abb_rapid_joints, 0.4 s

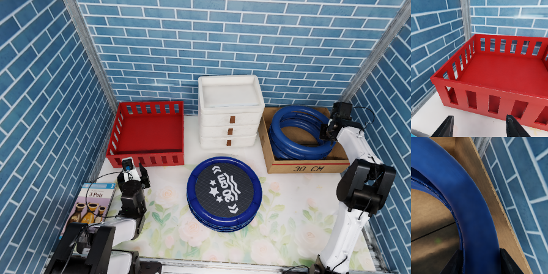R joints -12 131 115 -37 20 -6, 560 -482 139, 48 -44 -76, -33 -89 31, 35. L joints -2 76 9 56 -25 -3, 333 357 141, 91 37 -18, 37 -93 -3, 50. Camera -76 72 885, 62 1 -79, 5 -100 3
T_ROB_R: MoveAbsJ [-11.6,130.6,115.2,-36.7,20.4,-5.7], vmax, fine, tool0;
T_ROB_R: g_MoveTo 35.2;
T_ROB_L: MoveAbsJ [-1.6,75.8,9.1,55.6,-24.6,-3.2], vmax, fine, tool0;
T_ROB_L: g_MoveTo 50.3;

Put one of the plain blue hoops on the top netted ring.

T_ROB_R: MoveAbsJ [-10.7,117.5,104.7,-38.3,19.5,-6.6], vmax, fine, tool0;
T_ROB_R: g_MoveTo 23.8;
T_ROB_L: MoveAbsJ [-9.4,53.4,18.7,7.7,-28.2,-9.2], vmax, fine, tool0;
T_ROB_L: g_MoveTo 50.0;
